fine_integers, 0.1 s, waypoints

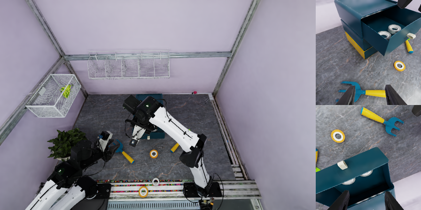R 248 23 268, 20 19 -96, 33 91 25, 54. L 193 168 208, 69 -54 -48, -61 -79 1, 45. Camera -115 -65 899, 64 0 -77, -1 -100 -1
24844,2254,26754,5420,29093,3345,5437,19331,16831,20765,23213,-7801,13690,4494

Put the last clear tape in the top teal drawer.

23645,1977,26183,6086,29106,3505,5304,19323,16825,20744,23303,-7746,13729,4578
